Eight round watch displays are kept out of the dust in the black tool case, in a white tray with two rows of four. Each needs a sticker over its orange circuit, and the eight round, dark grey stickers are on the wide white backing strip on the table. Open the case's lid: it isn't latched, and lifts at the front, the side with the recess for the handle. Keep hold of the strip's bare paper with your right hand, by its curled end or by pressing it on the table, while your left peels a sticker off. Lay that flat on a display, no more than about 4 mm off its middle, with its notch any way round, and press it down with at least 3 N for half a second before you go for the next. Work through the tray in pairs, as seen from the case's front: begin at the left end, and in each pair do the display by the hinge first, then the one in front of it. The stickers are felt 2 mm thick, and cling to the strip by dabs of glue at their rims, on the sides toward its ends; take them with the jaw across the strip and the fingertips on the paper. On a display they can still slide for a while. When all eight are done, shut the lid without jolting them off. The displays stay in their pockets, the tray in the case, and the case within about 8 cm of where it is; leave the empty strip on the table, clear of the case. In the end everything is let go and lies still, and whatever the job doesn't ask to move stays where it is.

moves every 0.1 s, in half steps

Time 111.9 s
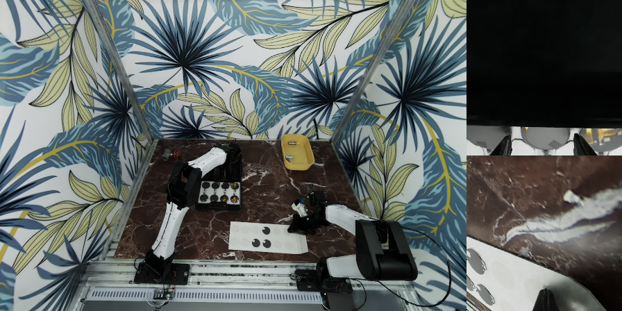C548 R565718330450586505586550494000 L491710389497600504600503496049

R511518483493500492500 L468476502501500514500
R511518483493500492500 L460496496498500516500
R511516483493500492500 L460502496498500516500
R511518483493500492500 L467508498498500511500
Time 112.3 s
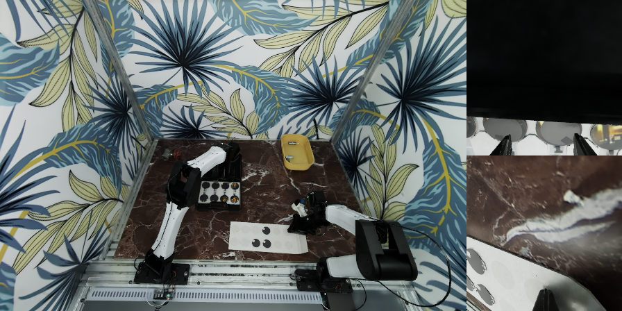C548 R565718330450586505586550494000 L488709389491600504600509497049

R511518483493500492500 L475514497497500510500
R511518483493500492500 L486512497498502507500
R511518483493500492500 L493512498
R511518483493500492500 L495518498
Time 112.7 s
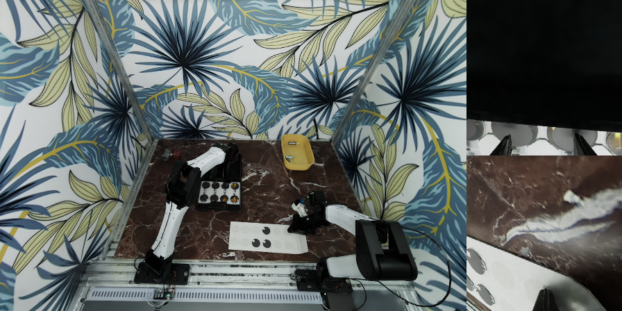C548 R565718330450586505586550494000 L486711388489599503599511496049

R511518483493500492500 L497522497
R511518483493500492500 L499528496
R511516483493500492500 L498536494
R511518483493500492500 L498534494
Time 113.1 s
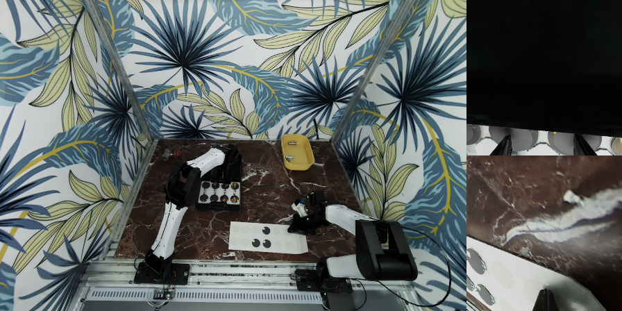C548 R565718330450586505586550494000 L485712388489599504599511496049

R511518483493500492500 L496534495
R511518483493500492500 L496534495
R511516483493500492500 L495534493495500504500
R511516483493500492500 L494534491495500504500
R511518483493500492500 L494534491495500504500
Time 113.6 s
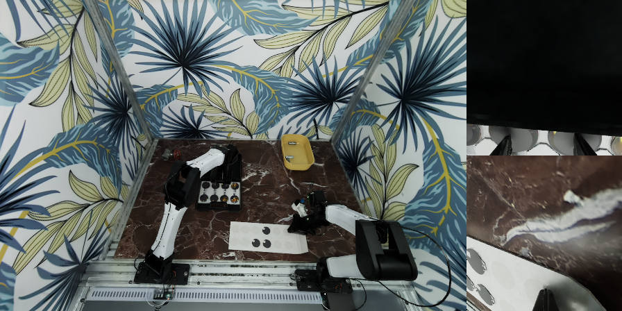C548 R565718330450586505586550494000 L485712388490599505599510496049

R511518483493500492500 L494534491495500504500
R511518483493500492500 L494534491493500505500
R511518483493500492500 L496534491493500505500
R511518483493500492500 L496532491493500505500
R511516483493500492500 L497534493495500504500
R511516483493500492500 L497534493495500504500
R511518483493500492500 L497534493495500504500
R511518483493500492500 L494534491493500505500
R511518483493500492500 L494534491493500505500
R511518483493500492500 L496534491493500505500
R511516483493500492500 L497534493493500505500
R511516483493500492500 L497514497495500504500
R511518483493500492500 L497494503495500504500
R511518483493500492500 L499472503495506504500
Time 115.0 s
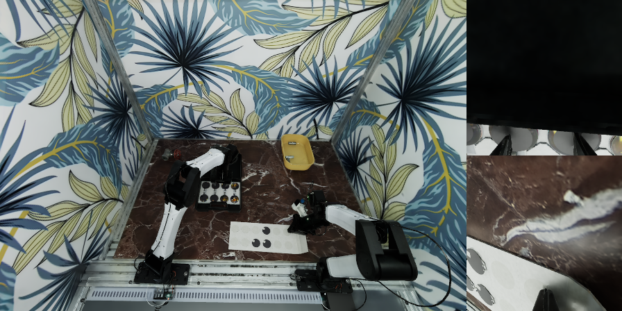C548 R565718330450586505586550494000 L486711388490599505599510496049

R511518483493500492500 L499452503495512504500
R511516483493500492500 L505422481494534502500
R511518483493500492500 L514400458493552503500
R511518483493500492500 L537416413492576501500
